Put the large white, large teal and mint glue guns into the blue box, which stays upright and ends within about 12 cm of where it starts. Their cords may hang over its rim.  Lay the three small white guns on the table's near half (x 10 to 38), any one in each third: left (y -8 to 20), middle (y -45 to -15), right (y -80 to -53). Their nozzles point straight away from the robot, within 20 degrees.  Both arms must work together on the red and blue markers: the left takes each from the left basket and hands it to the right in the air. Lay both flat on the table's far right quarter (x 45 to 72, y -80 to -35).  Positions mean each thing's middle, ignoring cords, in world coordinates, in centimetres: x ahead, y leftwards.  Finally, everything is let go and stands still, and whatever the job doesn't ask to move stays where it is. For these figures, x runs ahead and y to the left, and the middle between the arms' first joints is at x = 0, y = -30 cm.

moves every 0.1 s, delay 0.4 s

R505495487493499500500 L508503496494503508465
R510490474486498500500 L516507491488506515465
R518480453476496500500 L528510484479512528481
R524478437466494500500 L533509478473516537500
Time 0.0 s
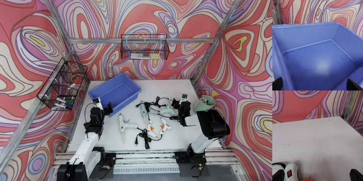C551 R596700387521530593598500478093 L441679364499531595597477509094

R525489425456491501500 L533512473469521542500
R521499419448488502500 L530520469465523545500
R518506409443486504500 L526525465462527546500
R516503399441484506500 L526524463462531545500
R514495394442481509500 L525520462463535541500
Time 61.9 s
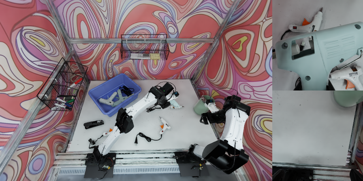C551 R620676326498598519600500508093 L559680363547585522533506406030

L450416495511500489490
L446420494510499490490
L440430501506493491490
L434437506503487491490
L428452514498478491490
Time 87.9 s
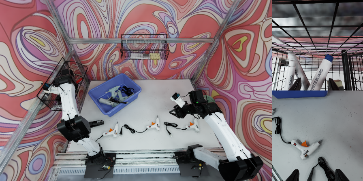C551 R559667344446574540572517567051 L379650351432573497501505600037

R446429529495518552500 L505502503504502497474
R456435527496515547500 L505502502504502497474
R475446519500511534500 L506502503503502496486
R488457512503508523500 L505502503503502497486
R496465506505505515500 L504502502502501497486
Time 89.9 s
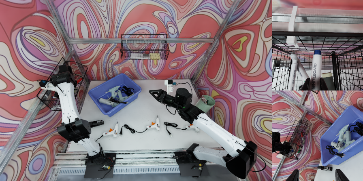C551 R524636357422515560542584534051 L381639353429570506503495600015

R500502500 L509475488497506510490
L501481488497502509490
L495488491496499508490
L493494495495498507490
L493495496496498506490
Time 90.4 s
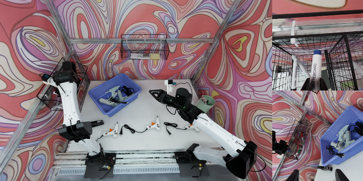C551 R524636357422515560542584534051 L387631354425565513514497599015

L493495496496498506490
L493495497497498506490
L494495498497498505490
L496497499499499503490
L498498501
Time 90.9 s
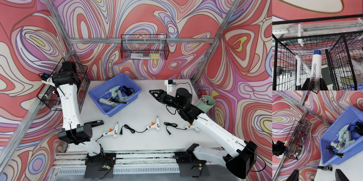C551 R524636357422515560542584534051 L388628352424563515517498599015

L499499502
L499500502
L500500502
hold
hold
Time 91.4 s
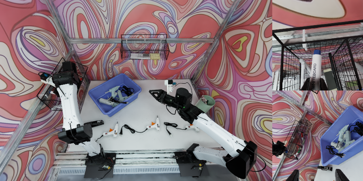C551 R524636357422515560542584534051 L386627350421560511516502599015

hold
L515499501501505501490
L530497502501510503490
L554494502501519504490
L570487499503524505490
L574489500501530499490
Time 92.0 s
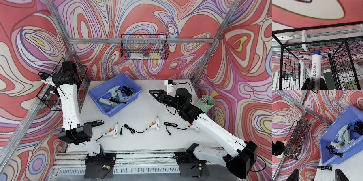C551 R524637357422516560543584534051 L386627351420559512516501599015

L572496502496533492490
L567507507491536487490
L569515511489540483490
L573517514491545483490
L576516515495549483490
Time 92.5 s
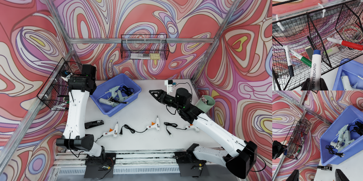C551 R524637357422516560543584534051 L412625355428558538548502588015

L578513516502551486490
L581509518508552487490
L584504522516552489490
L585499525522552489490
L585494527529550491490
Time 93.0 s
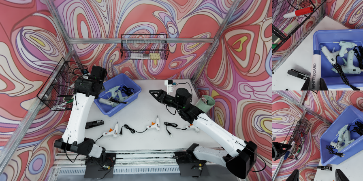C551 R524637357422516560543584534051 L438632360463572558584500554015

L586488528534548492490
R492499506 L586482528541545493490
R484497513 L586476527546542493490
R471494524 L574470522545534493490
R462487533 L563462518544528493490
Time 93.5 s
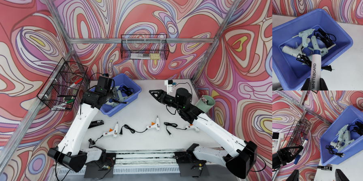C551 R524637357422516560543584534051 L465643365510567574599488498015

R465480532503501503500 L541456512534519493490
R471477528504501504500 L525460507524512493490
R484478518504501504500 L515467502516508494490
R492479511504501505500 L511476498511507496490
R497483505503501504500 L510485497507506497490
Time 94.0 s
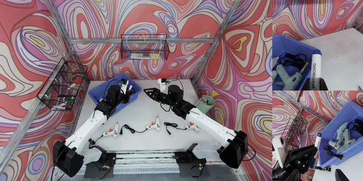C551 R515640364422521558545584531051 L490648372544537582589496454015

R497485504503501504500 L509489496505506497490
R497485504503501504500 L507492496503505498490
R497485504503501504500 L505494496502503498490
R497486504502500504500 L503496497
R498491503501500503500 L501498498
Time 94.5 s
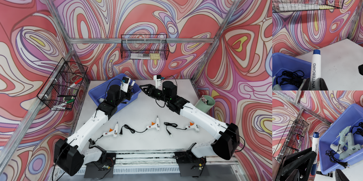C551 R510638369422520559546583532051 L494641375550523584586500449015

R499497501 L499499499
L498499499
R500503500 L498499499
R500503500 L498499499
R500502500 L498499500
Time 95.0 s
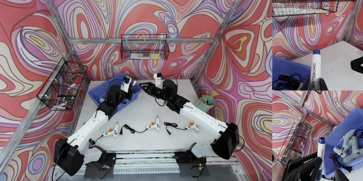C551 R509634369422516560543584534051 L496640374553520582584500446015

R500502500
hold
hold
hold
hold
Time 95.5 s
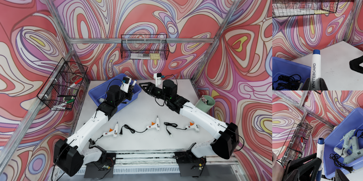C551 R509634370422516560542584533051 L496639374553520582584500446015

hold
R492504506
R485507513501500499500
R476508521
R471506523
R471499523503501501500
R473495522504501502500
R484491515504502502500
R494490508503502502500
R500492502503502501500
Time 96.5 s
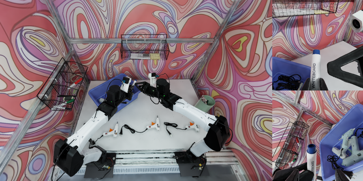C551 R501640376421519559544584532051 L496639374553520582584500446015

R500491501502502501500
R500491501502501501460
R500492501502501501460
R500495500502501501469
R501499501501501500484
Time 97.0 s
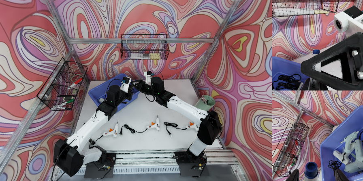C551 R496641381421518559544584533051 L496639374553520582584500446015

R501499501502501499485
R501499501502501499485
hold
hold
hold
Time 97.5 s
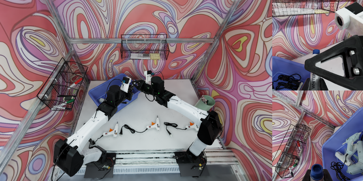C551 R495639381421516559542584533016 L496640374553520582584499446015

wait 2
L500500500500500501526
L500500500500500501526
L500500500500500500521
R500502498497499501490
R499501497497498501490
R499502497497498501490
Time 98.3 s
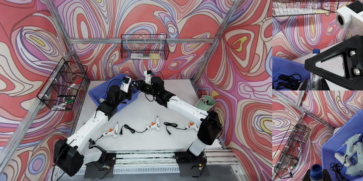C551 R495638381422516561544583535015 L496640374553520582584499446029

R499502497497498501490
R499502497497498501490
R499501497497498501490 L495496491
R499502497 L489495481
R511494503 L473491471495498499507
R522486508 L460490464490495497507
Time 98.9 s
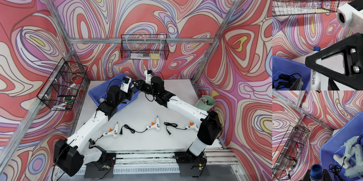C551 R496638381423515562545582535015 L495640374553520582584499446040

R545488516493502499490 L445497478477486494500
R563488520487504499490 L439503493467479491500
R571503515479506499490 L436507505462472488500
R570517510472507498490 L435517507459469486500
R565533505467507497490 L435525506460465485500
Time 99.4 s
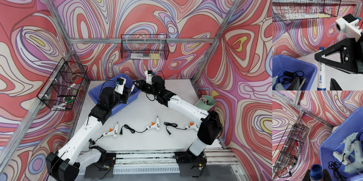C551 R498640383422519559544584532015 L487633366550520584586496450046

R562542504464508496490 L432525504463461485500
R563546505464511496490 L430521502469456486500
R564552507463513495490 L428517501474453487500
R564559508463515495490 L426514501481450488500
R564561507463517494490 L424512501485448489500
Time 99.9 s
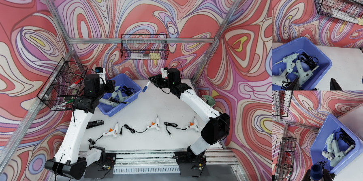C551 R528643392430537561548588501015 L461625371523543587595470490046

R565559506464519494490 L422510502491447491500
R566555506466520493490 L420508503496446492500
R569554506468523491490 L421510504499449494500
R571556505469524490490 L422511506500453495500
R572557504470526489490 L429516509497461496500
